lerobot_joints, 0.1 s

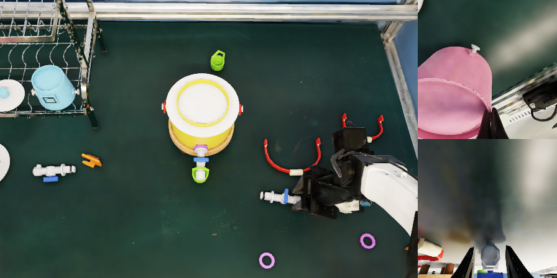R joints -1 90 41 -37 -23 99, 245 -244 22, 9 39 -92, -98 18 -2, 36. L joints 45 74 55 -73 0 81, 134 437 117, -3 -3 -100, -58 -81 4, 3. Camera -4 4 866, 43 -6 -90, -3 -100 5
{"right_j1.pos": -0.7, "right_j2.pos": 89.8, "right_j3.pos": 40.9, "right_j4.pos": -36.6, "right_j5.pos": -23.2, "right_j6.pos": 99.3, "right_grip.pos": 38, "left_j1.pos": 44.9, "left_j2.pos": 74.1, "left_j3.pos": 54.9, "left_j4.pos": -73.0, "left_j5.pos": 0.3, "left_j6.pos": 80.9, "left_grip.pos": 3}

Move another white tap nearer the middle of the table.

{"right_j1.pos": -1.6, "right_j2.pos": 88.5, "right_j3.pos": 42.1, "right_j4.pos": -39.3, "right_j5.pos": -23.2, "right_j6.pos": 98.3, "right_grip.pos": 40, "left_j1.pos": 44.9, "left_j2.pos": 74.1, "left_j3.pos": 54.9, "left_j4.pos": -73.0, "left_j5.pos": 0.4, "left_j6.pos": 80.9, "left_grip.pos": 0}
